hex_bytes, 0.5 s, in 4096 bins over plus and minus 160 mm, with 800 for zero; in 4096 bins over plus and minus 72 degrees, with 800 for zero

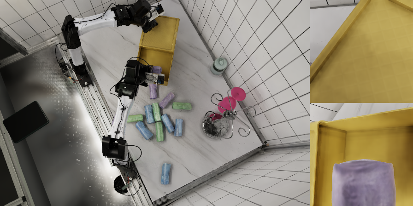R -20 1136 439, 50 63 60, -4 71 -70, 29. L 4 1155 707, 63 73 27, 38 1 -92, 0. Camera 1391, 0 97 23, 100 0 0

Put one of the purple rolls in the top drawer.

61C914C5282D82084FDA3800800800800800800FFF
